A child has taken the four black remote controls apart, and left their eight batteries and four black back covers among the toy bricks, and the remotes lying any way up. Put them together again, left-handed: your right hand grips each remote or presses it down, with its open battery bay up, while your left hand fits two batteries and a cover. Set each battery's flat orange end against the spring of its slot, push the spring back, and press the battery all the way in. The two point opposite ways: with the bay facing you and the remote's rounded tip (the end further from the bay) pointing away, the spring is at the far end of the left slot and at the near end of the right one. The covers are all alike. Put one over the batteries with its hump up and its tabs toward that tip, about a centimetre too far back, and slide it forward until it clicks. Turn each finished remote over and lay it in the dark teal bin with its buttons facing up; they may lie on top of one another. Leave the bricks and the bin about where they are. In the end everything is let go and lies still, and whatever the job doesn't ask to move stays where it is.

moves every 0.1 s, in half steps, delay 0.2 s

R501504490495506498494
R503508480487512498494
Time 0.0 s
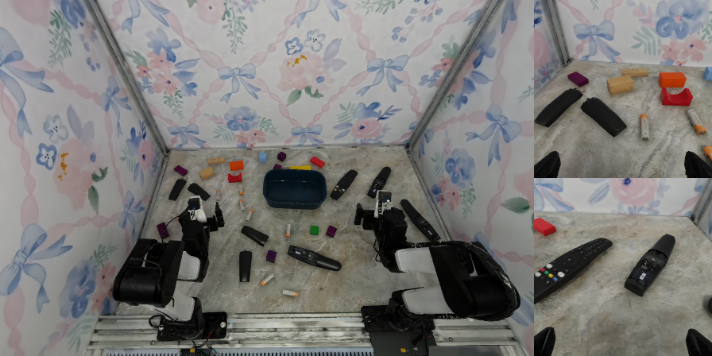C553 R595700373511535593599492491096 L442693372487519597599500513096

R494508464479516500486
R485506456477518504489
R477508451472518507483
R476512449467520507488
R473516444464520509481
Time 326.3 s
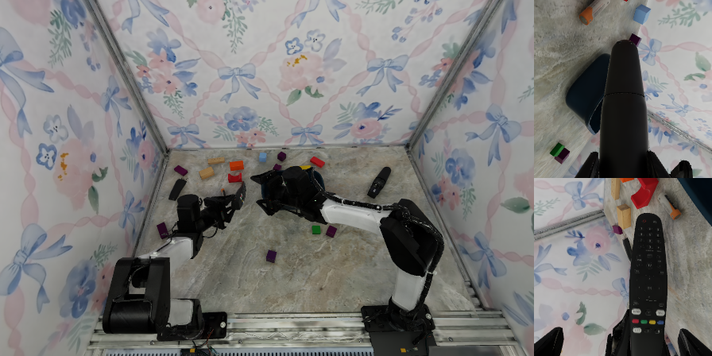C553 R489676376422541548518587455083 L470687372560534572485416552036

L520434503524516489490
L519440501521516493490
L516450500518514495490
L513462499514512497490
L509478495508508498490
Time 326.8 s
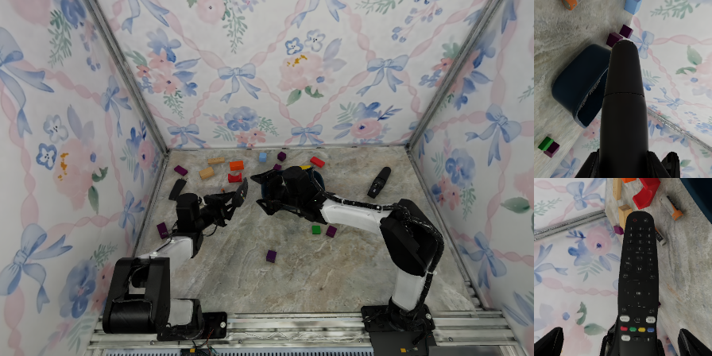C553 R489676376422540548518588456083 L472682373563528572482415549036

L504494495
hold
L497504499
L497506502
L497506502
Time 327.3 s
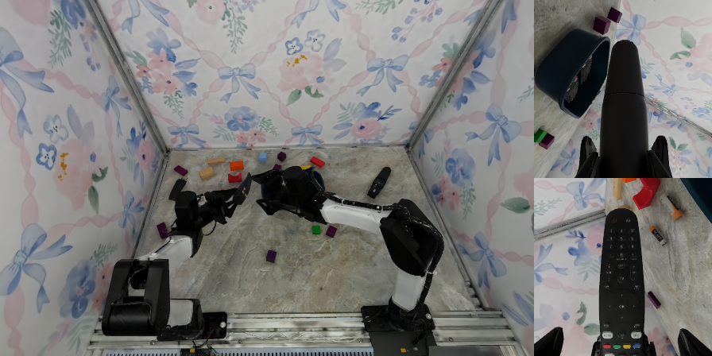C553 R489676376422540548518588456083 L474678373567523570482412545036

L497506502
L497506502
L497506502
L498506501
L497504502
L497506502
R488506511503504501500 L498506501
R477512520504508500500 L498504501
R472516527504510500500 L498504501
R484516520502510499500 L498504501
R488510516500508500500
R489506513
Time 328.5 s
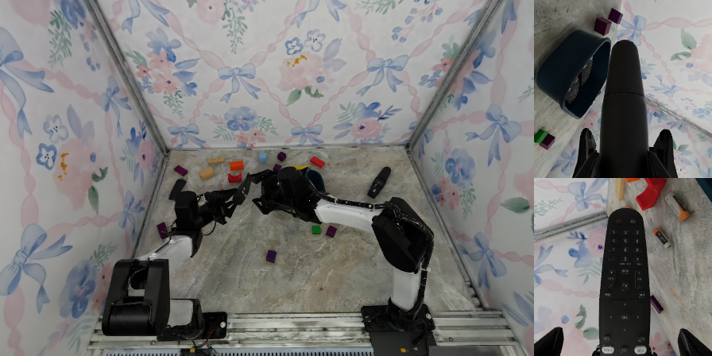C553 R484678378423539550517589457083 L473678373567523570483413545036

R485504510
R484510509499502503500
R486514508
R487512510
R486510508
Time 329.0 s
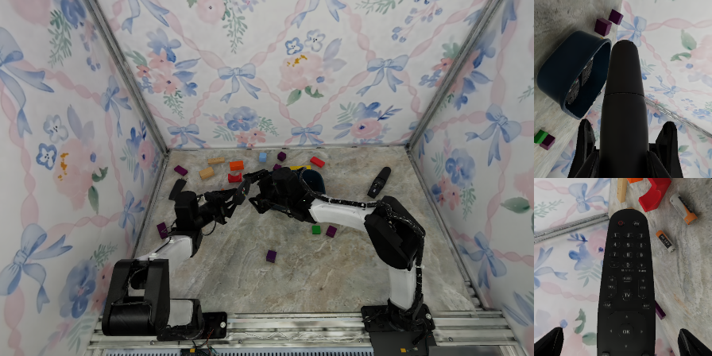C553 R482679380423538551517589458083 L473678373567523571483413545036

R491506505
R497504502
R502504503497504502460
R502504503497504502460
R502506503497504502460
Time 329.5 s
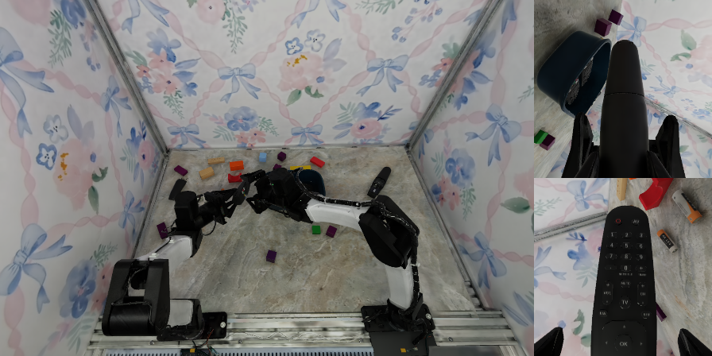C553 R479680380423538551517589458074 L473678373567523571483413545036

R503502505498504501460
R503502505498504501460
R502502503498504501460
R502502503
R502502503
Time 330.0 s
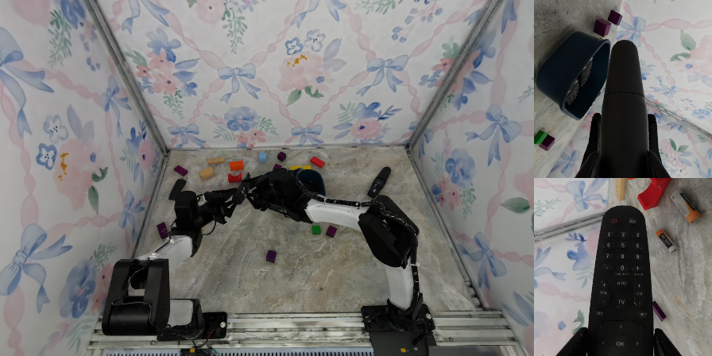C553 R479680380423538551516589458045 L473678373567523571483412545036

R502502503
R502502503
R502500503
R502500503
R502500503
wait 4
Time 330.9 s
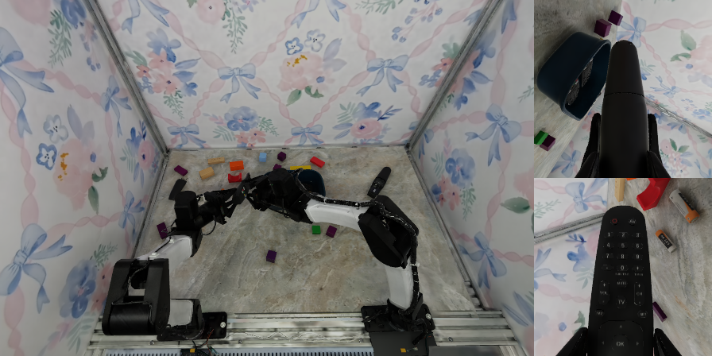C553 R479681380423538551516589457045 L473678373567523571483412545036

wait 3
L502500499500500500526
L502500499500500500526
L501500497500500500524
R496492493503494501490
R494486490504492503490
R494486490504492503490
R495486491504492503490 L497500486500504500500
